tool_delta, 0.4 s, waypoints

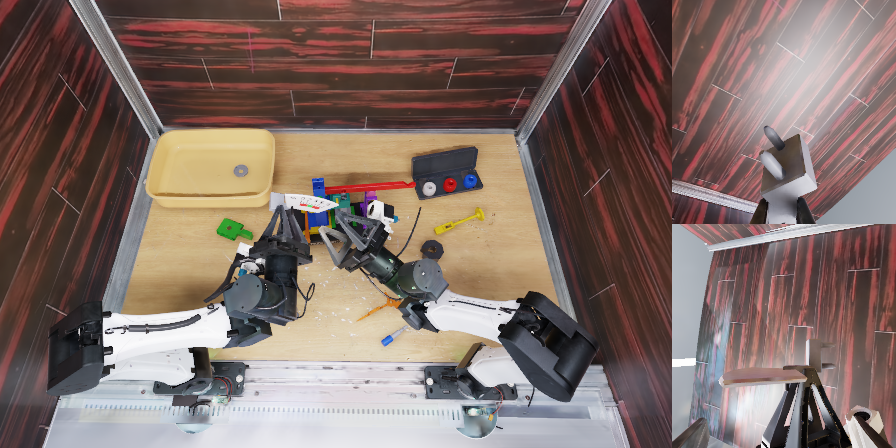R -11 657 366, -77 -42 48, -43 90 10, 77. L -103 639 381, -1 -12 99, -57 -81 -11, 16. Camera 981, -1 87 49, 100 1 0

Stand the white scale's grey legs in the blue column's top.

R496490504504497500500 L500500500500500500484
